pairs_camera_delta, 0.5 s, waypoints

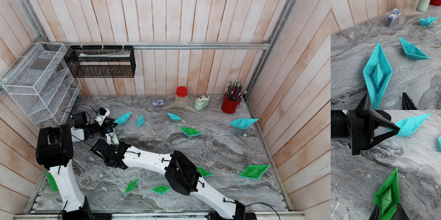R -246 177 916, -22 -11 97, 95 -24 19, 22. L -294 72 1045, 71 -22 67, 66 52 -54, 35. Camera 901, -1 -65 -76

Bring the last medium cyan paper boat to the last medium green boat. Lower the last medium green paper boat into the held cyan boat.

R: position x=-1 y=-2 z=+3 rotation rx=+0.9 ry=-0.1 rz=+0.9 grip=+1 | L: position x=-5 y=-16 z=-1 rotation rx=+3.3 ry=-1.3 rz=+0.4 grip=+1
